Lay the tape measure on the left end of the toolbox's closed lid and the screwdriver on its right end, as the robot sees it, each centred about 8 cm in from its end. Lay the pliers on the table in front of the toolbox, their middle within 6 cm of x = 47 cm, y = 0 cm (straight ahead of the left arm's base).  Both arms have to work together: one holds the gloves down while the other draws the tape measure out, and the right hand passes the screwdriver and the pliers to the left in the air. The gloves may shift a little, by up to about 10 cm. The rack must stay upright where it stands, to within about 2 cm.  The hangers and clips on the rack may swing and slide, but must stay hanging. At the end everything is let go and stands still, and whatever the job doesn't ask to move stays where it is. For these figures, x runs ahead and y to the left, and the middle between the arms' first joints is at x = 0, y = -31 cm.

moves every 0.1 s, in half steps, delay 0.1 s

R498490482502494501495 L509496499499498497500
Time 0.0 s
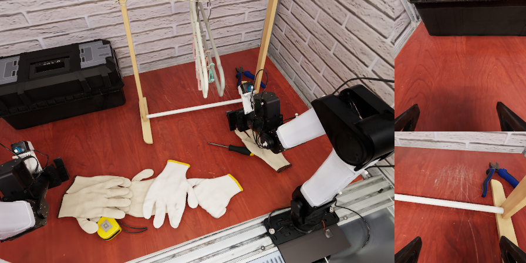C554 R538661396473547584594494534093 L387664344465549580592503538093

R496482467501486503495 L518490498497496495500
R489468427505470504485 L536478493496490492500
R478456397509456503487 L550464489497486491500
R450474371509438497479 L563458475494480487500
R428494362507426492485 L569462458491474484500
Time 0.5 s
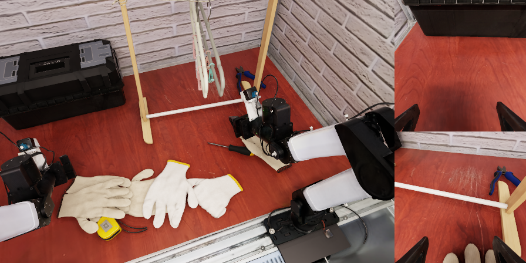C554 R537655384460543581589495546073 L394660344466551579592501539093

R404520366500416481481 L571474440484472484494
R390532368498412476488 L570484431480470483493
R377520383496416473482 L567494421477472486494
R372506391498420474488 L565498414476472490500
R363474412499432477485 L561500407475476494500
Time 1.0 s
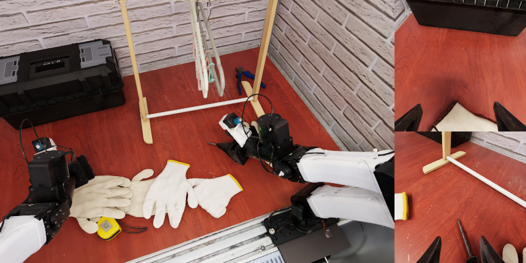C554 R518657359429548552553487584042 L413653336466558574589495545086

R362458426501442479491 L558498403476478496500
R363460431499450478485 L551496399477480499495
R371472433496456475490 L545492397480482502495
R370492435493456472484 L540494395482484504500
R369502439491454470489 L536494398485488506500
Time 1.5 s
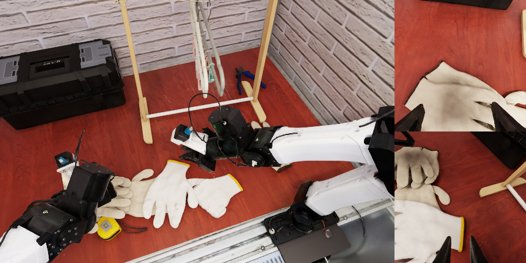C554 R487649343420557520513485598019 L432652320469568566589497546081

R365514444491450472490 L533502401488490504500
R364518441488448473495 L530510405489492502500
R363516437486446478493 L520514416491492501500
R364514435485444482500 L512512426496492501500
R375510433483446488500 L499504447499490502500
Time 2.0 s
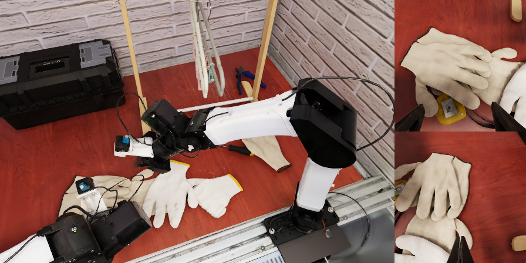C554 R456650334428569493482490598000 L445655303475575561592498540081

R388512433482448490500 L493500459501490504500
R424514438484456490500 L484494478503490505500
R449516445486464491500 L483490488502492507500
R485516457488476492500 L482488496502494507500
R499510470492484493500 L484488499502496507500
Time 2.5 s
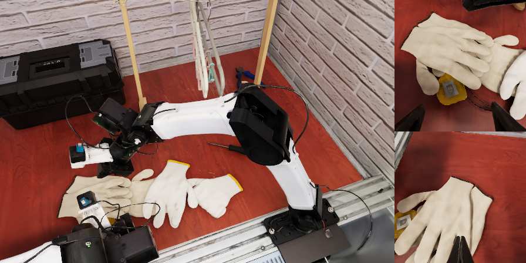C554 R436651327434570473459497591000 L447657297475576560591497542081

R506508477493488496500 L484488499502498507500
R502504482494490498500 L484488499501498509500
R499502485496492499500 L485490499502498507500
R496502486496494499500 L489492501503498505500
R498504489 L493494502
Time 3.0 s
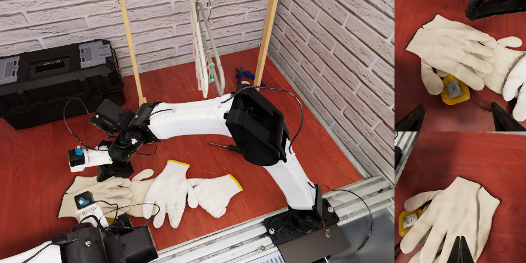C554 R436652325437570467454500589000 L446656297472576559590499544081

R499506489 L497496501
R501506492
hold
hold
hold
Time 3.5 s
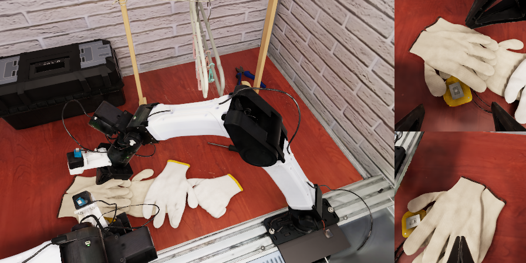C554 R436652323438570465453502588000 L445655297471575560590499544081

hold
R489512496 L503514497502498501500
R478526490 L504526495503494503500
R465548486 L505554491507488504500
R457562483 L502576488511480506500
R467562493 L490584499512472502500
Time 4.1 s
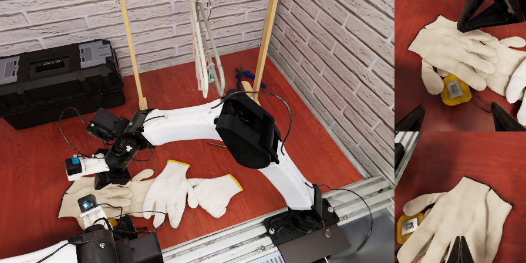C554 R433658321440571464451503587000 L446659296467573560589503546081

R476556502503506505500 L485576514512468496500
R485544512504506508500 L481556525510472491500
R491542514504506506500 L480542529508478490500
R498542512504506501500 L483530526504488493500
R505540510501506496500 L482522521
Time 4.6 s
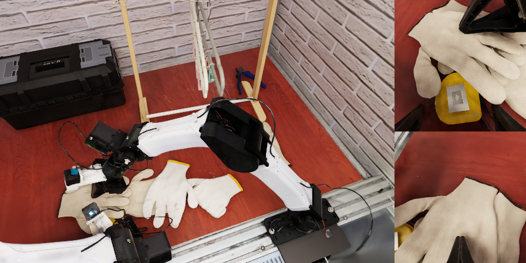C554 R429665319437569463450501587000 L443671299457570557579500561081

R512538508501506492500 L487516513
R516538508501506490500 L488512504
R516538508499506489500 L489508501498504506460
R516538508499506489500 L488508498498502506460
R516536508499506489500 L487508496498502506460
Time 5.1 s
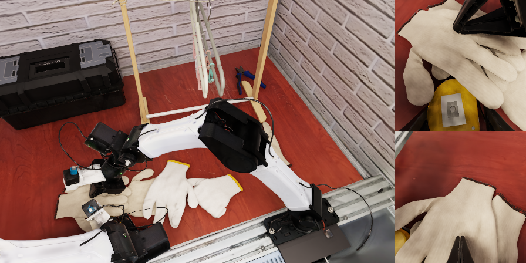C554 R427666320435567464450499587000 L443672301458570557579497562058

R519536506500506487500 L489508496499500504460
R519534506500504487500 L489508496499500504460
R520532504500502487500 L489508494497500503460
R518526502500502487500 L499508485497504503490
R517520499500502487500 L506506477495508503490
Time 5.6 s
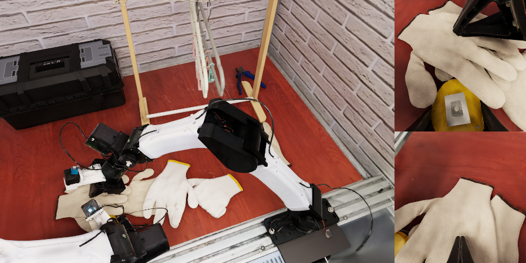C554 R427666320434566464451498587000 L442672302457569559579497561053

R517518499499502489500 L517504463495512503490
R516518501499502489500 L524504453492514499490
R516518501499502489500 L525480451492516499490
R516518501499502489500 L522456453492518497490
R516502501499502489500 L517424463492518497490
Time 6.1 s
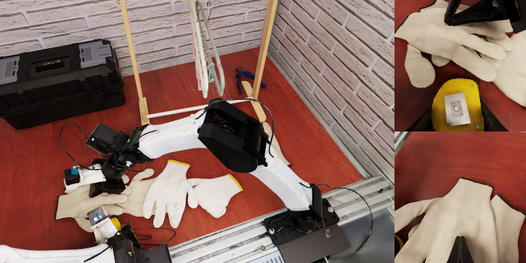C554 R427666320434566464451498587000 L446671296464568564587500550053

R516484501499502489500 L510398478496518499490
R517448499499502489500 L496406486497514503490
R515414499499502489500 L487424489497512509490
R513398500500500494500 L482454490496508513490
R504384501 L488470492496506511490
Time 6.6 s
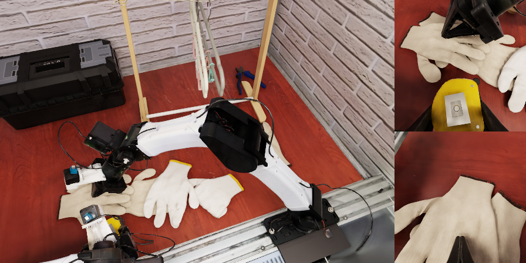C554 R430666320440572465452503588000 L450657293474570566591495541053

R493386502502498511500 L496480494497504508490
R481388500504498520500 L501482496
R472388501504498527500 L503482497
R467388504504498531500 L505484497
R465388503504498531500 L505486497
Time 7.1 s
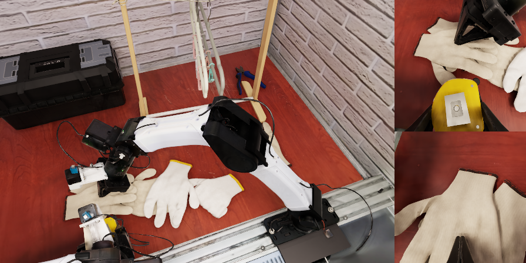C554 R434666320448578465454509588000 L448656293472569566592500540053

R465388505504496531500 L501492498
R463392504504496531500 L499496497
R465402503502496530500
R473428499501496523500
R484464497499496515500
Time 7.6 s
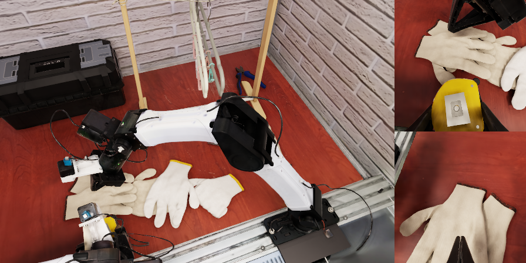C554 R431654321441573466453503588000 L448654292472569566592501539053

R491494497500498506500
R497510497
R501512498
R503514499
R504516499
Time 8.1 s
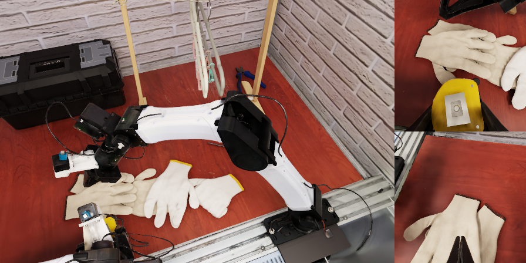C554 R429650320437570466453500588000 L448654292472570566592501539053

R504516499
R504516499
R504512499
R503510499
R502510501
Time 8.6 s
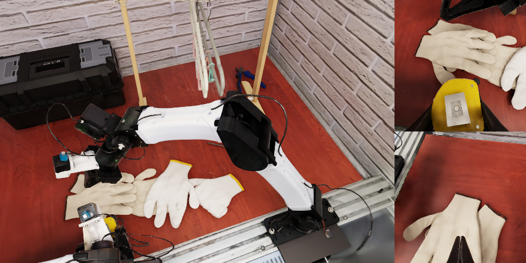C554 R429651320437570466453501588000 L448654292472570566592500539053

R502508501
R500506500
R500506500
R500506500
R500504500
R500504500
R500504500
R500504500
R500504500
R500504500
R500504500
R500504500
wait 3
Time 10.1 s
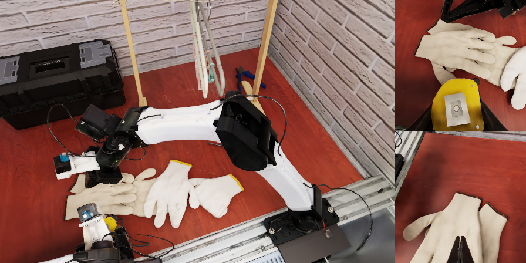C554 R429652320438570466453501588000 L448654292472570566592500539053

hold
R517498506501502498514 L489492509498496499490
R534496511503506497506 L475482517496492499490
R573494522509512492506 L444460530494484498490
R599470531515518494500 L416442535494480500490
R618438544521522501509 L391432529493480508490
R623424556527526507506 L377430520490484516490
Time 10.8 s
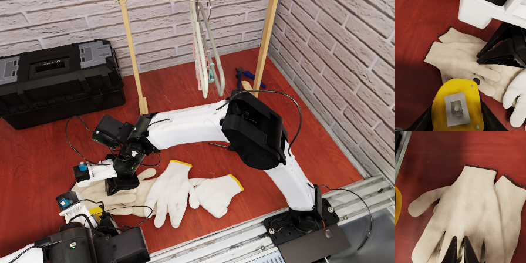C554 R443659320446578469456506590009 L440647297468572562585492552053

R628436558529528508509 L381438515483488524490
R633454555530530506506 L391446516478490526490
R636466554528530505510 L406454529475496525490
R637468557529532508507 L413460545471500522490
R635468558528534510510 L409458569477504518490
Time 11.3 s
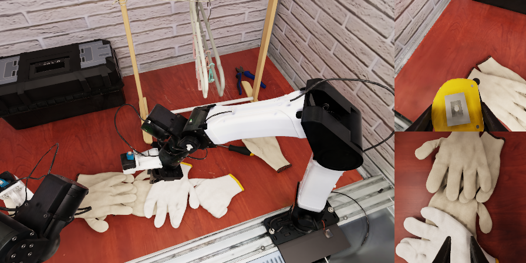C554 R473653328444582490472493596023 L413635299449572546570505571053

R635470556528534510507 L402454589480508514490
R633474562526534511510 L400448614490514511490
R635480564524534510506 L401440631499520508490
R635486569520534511509 L418440656513526504490
R636492567518532510506 L430440671523528501490
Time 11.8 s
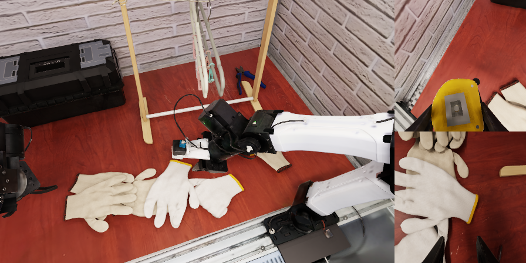C554 R501651339442580515495478597038 L393630312442576529565522572053

R634510566508532503506 L439446680528530499490
R628524560497528495500 L439452682530528498490
R614536551485522493500 L433454680534524499490
R606542542477518492500 L430452677536522499490
R579536522476510496500 L426448676539522503490
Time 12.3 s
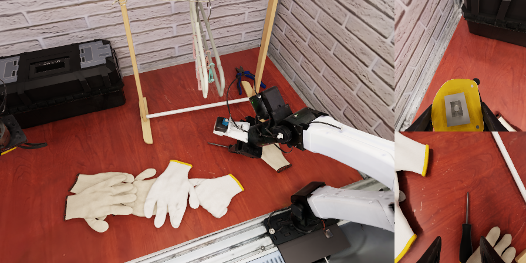C554 R529655356450581532522476594045 L381625341450577540574515565053

R554522510481504500500 L424446675540522505490
R519498500492496506500 L421444672540524507490
R500484500499494508500 L419442671541524510490
R494482500502494507500 L415442670542524512490
R494482500502496507500 L416442668544524513490
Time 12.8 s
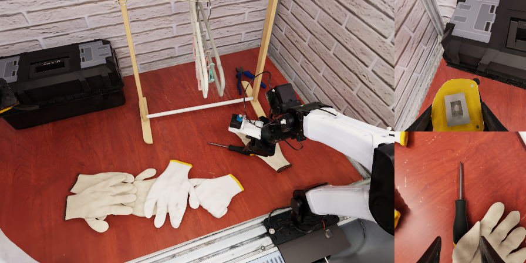C554 R539661359455585526527486595045 L368622368455572553580506560053

R496482501503498505500 L415448664544524515490
R496482501 L412454660545526517490
R496484501 L425476635537522517490
R497488501 L437494612527518513490
R500492500 L456506580520512509490
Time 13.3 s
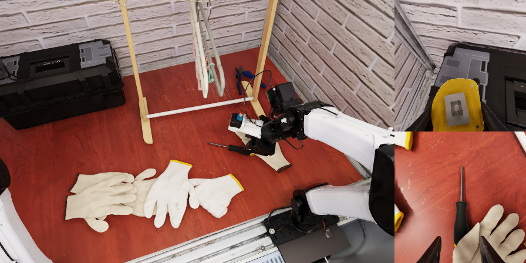C554 R538659359453584525526486596045 L352621398459559569586500551053

L468508565515510507490
L477508543511508506490
L480504535511506506490
L485498525509506503490
L487496521509506503490
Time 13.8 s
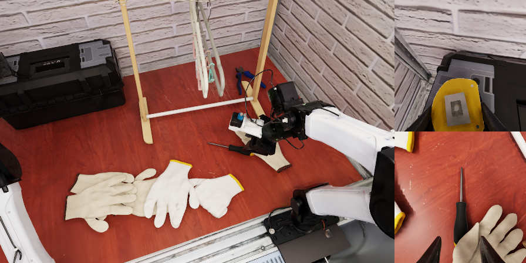C554 R538659358452584525526486596045 L348625407459557571587500550053

L488496517509506503490
L490496516509506503490
L490496516509506503490
L490496516509506503490
L489496515509506503490
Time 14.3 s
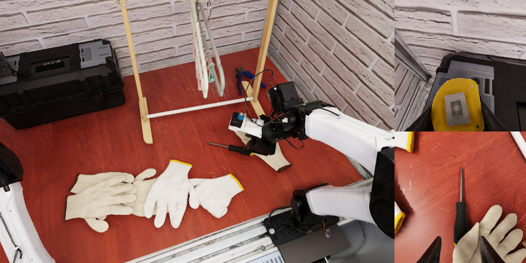C554 R538659358452584525526486596045 L347625407460557572587500549053

L489496513509504505490
L490496511507502504490
L494498506
L497498503
hold
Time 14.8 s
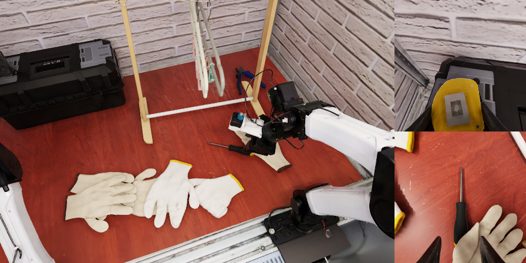C554 R538659358452584525526486596045 L346625409461553575588499547053

hold
hold
R494514504496500499500 L501498498500500500524
R487526508493502496500 L501498498500500500524
R478550516488504492489 L501500498500500500521
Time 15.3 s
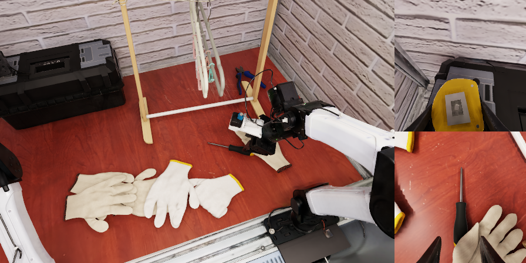C554 R538659359452584525526486596045 L346625410461553575588499547065

R469568523485506489489 L501504496
R470566526491506490492 L506490487
R474558527496508494500 L511472479
R479540525503508497500 L541454461492504497500
R483534518503506499500 L568434443489510494500
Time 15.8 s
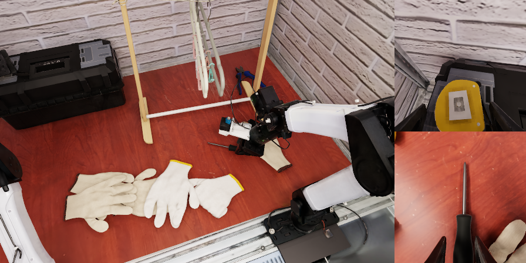C554 R534670361457588517525494597033 L346625410460552576588499547076

R491526508 L608426424489520496491
R497522501 L633424418491526497491
R500520494497504497466 L655450415491532497489
R501520490495502496466 L661466423495536496494
R502522488495502496483 L656484424497536497491
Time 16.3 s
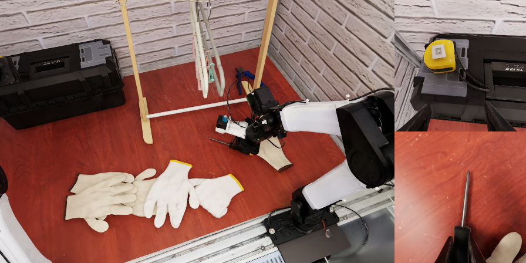C554 R531671365456587521527491596018 L362621394470563572592500539065

R503520486495502496483 L649488421501536498494
R503520486495502496483 L645482420506536502491
R504520487495500496490 L646476423511536504494
R503512486495500503490 L646474423516536503494
R501504485496500507490 L646476425518536502500
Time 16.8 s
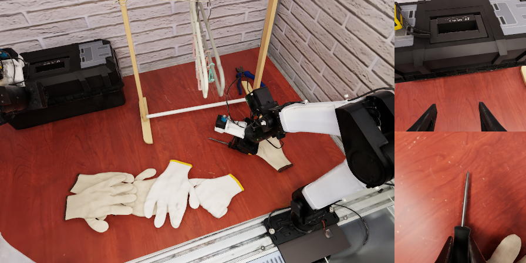C554 R530671365456587522528490595018 L391624376488568573598498518051

R491492484501500515490 L644480424520538503500
R483478482505500523490 L644484424521538501500
R462460470515498530490 L635486425521538501500
R442444466525498534490 L627490425522538499500
R432420462531496534490 L596490440517530499500
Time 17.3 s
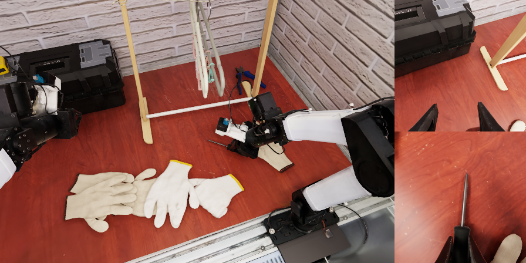C554 R528671361449582526529488595018 L422625357508560579600498492048

R434400471535500533490 L573492453515524499500
R453406488531506527490 L543490479511514499500
R468424494525508521490 L525492489507508498500
R488456504513510511490 L515490494504504499500
R495472509508508507490 L512490496
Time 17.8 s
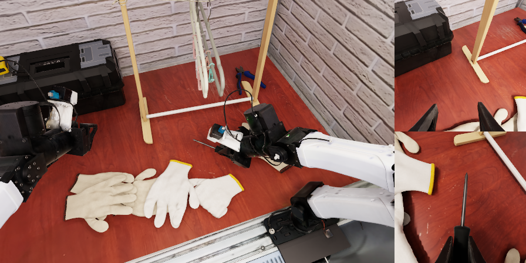C554 R518659353437569535528478593017 L432625351516555582598499481048

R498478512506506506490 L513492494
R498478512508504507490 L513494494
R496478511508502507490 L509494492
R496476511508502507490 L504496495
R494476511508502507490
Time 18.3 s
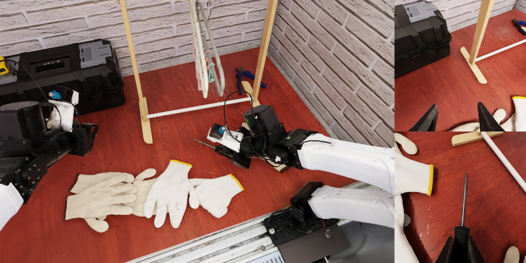C554 R519658353438569537530478593017 L433624350518554582598499480048

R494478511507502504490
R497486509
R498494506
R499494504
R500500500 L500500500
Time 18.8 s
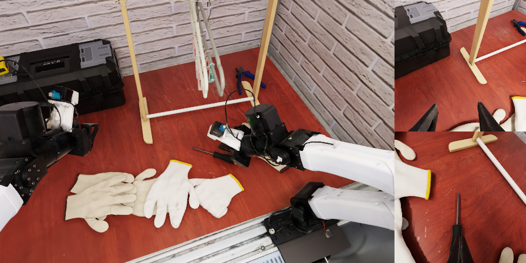C554 R518656354436566539531475592000 L433624350518554582598500479048

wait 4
R506512496494502494535
R512522496487506487535
R522536492480510478523
R527548488472512470500
R523562489472512470500
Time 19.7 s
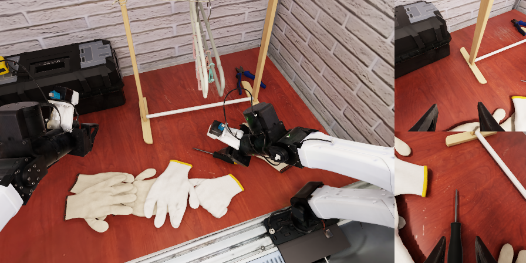C554 R519658354441571539533477591034 L433624350518554582598499479048

R516572491474510470500
R505574497482506479500
R492564506489504488500
R483542513
R480530514
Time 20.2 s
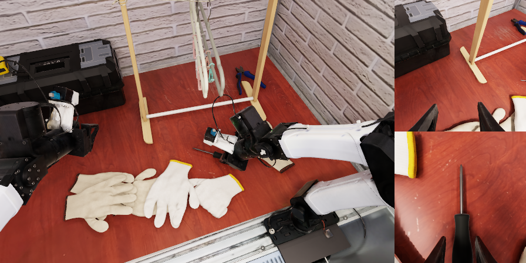C554 R521671354454583531535484592034 L433624350518554582598499479048

R487518508
R492512504
R497508497500500500465
R502510494499500497465
R503514491497498497482
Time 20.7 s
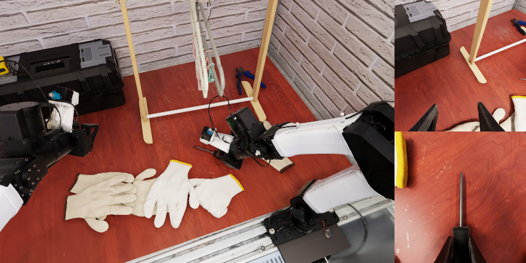C554 R518672357453581534536483592019 L433624350518554582598499479048

R503514491497498497481
R503512491497498497481
R506512489
R506512489
R506512489
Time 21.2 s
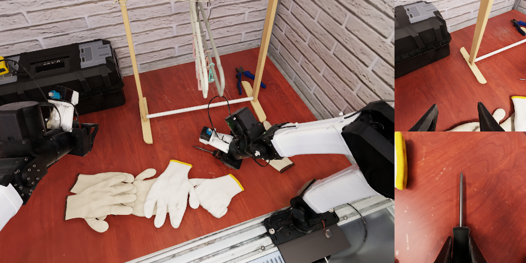C554 R518672357453581534536482592019 L433624350518554582598499479048

R508512490
R506494489498498506490
R506478489502498513490
R497442484511498523490
R482406483520498530490
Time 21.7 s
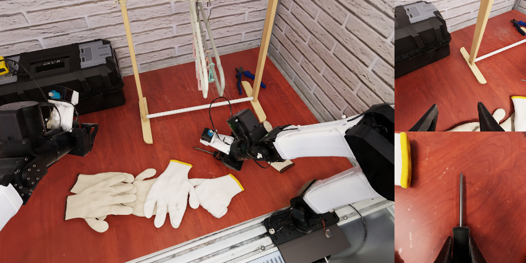C554 R518672355451580534535482592019 L433624350518554582598499479048

R474392495525500532490
R471400499522502529490
R484440503513504517490
R494468506505506510490
R499478510504506506490
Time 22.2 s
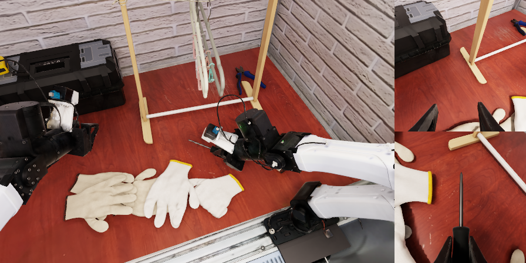C554 R515659352439568541536478591019 L433624350518554582598499479048

R498478512504504506490
R498476512506504506490
R496476511506504506490
R496476511506504506490
R496478511506502506490
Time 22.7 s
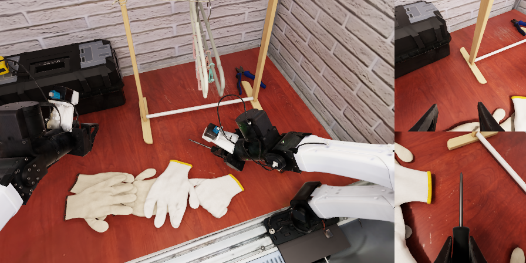C554 R515659352440568541537479590019 L433624350518554582598499479048

R497484509505502504490
R496486507
R494488506
R496488507
R496490507
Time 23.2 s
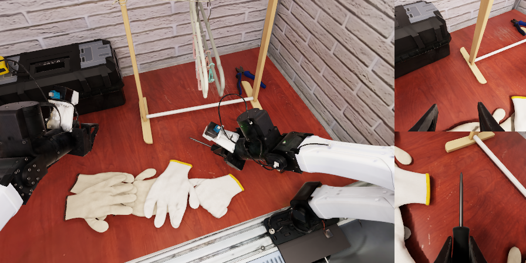C554 R515657353439567543539478590019 L433624350518554582598499479048

R496490505
R497494503
R497496503
R497496501
hold
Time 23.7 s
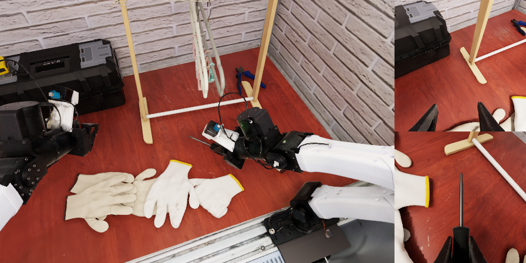C554 R515656353439566543539477589019 L433624350518554582598499479048

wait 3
R492498499504494499490
R484494497511488499490
R466486495522474497490
R449482489533460496490
R435476487544448494490
